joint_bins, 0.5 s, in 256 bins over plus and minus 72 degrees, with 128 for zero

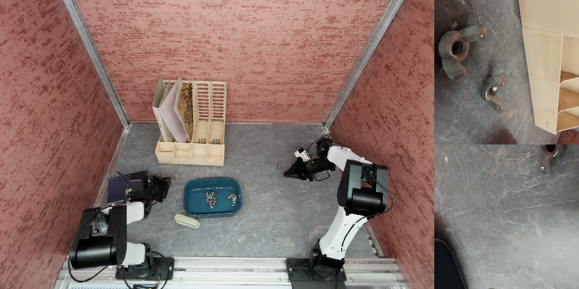R joints -11 110 74 -55 -43 2, 357 -262 81, 12 66 -74, -19 -72 -67, 7. L joints 6 80 18 25 25 -74, 329 264 65, 76 -36 -54, 51 -20 84, 15. Camera -135 51 896, 63 0 -78, 1 -100 0

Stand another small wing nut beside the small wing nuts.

112 126 91 196 121 167 9 128 128 128 129 129 128 43
